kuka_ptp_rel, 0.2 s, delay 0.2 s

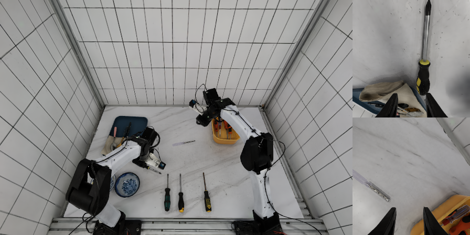R joints 20 131 125 -56 -10 -30, 507 -80 141, 36 32 -88, 79 -60 11, 38. L joints -22 92 58 -46 -12 93, 302 221 65, 24 11 -96, -89 42 -17, 39. Camera -115 53 891, 65 0 -76, 0 -100 0

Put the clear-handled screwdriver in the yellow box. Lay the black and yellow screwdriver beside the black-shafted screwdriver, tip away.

R: PTP_REL {A1 1.80, A2 2.81, A3 4.53, A4 -3.84, A5 -2.02, A6 -6.19}
R: GRIP(37.0)
